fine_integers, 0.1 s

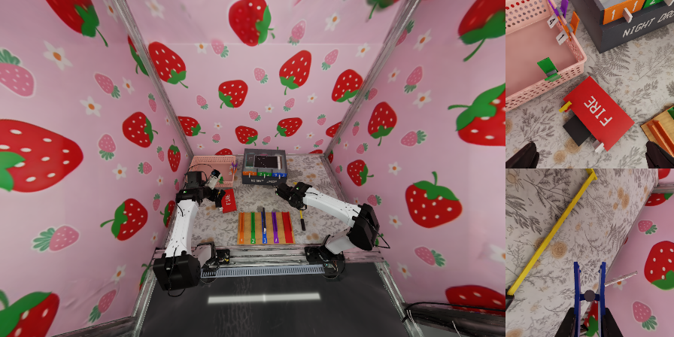R 256 -213 166, 46 -53 -71, 48 -53 70, 22. L 292 274 209, 56 -31 -76, -50 -87 -1, 94. Camera -119 87 893, 63 -2 -77, -3 -100 0
25636,-21283,16640,22297,8589,3394,2224,29248,27403,20932,27068,-7323,9958,9360

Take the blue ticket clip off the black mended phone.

26678,-24819,16926,23589,3416,4505,1236,29248,27402,20932,27066,-7324,9955,9360
